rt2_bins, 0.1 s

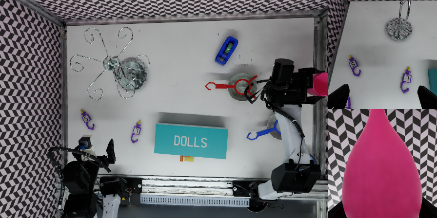R 442 -476 179, 9 -96 -25, 99 7 9, 80. L 234 326 219, 70 0 -71, 0 -100 0, 93. Camera 377 -4 1071, -2 10 -99, -1 -100 -10

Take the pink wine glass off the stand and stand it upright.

0 127 128 126 129 129 128 47 128 128 128 128 128 128 0
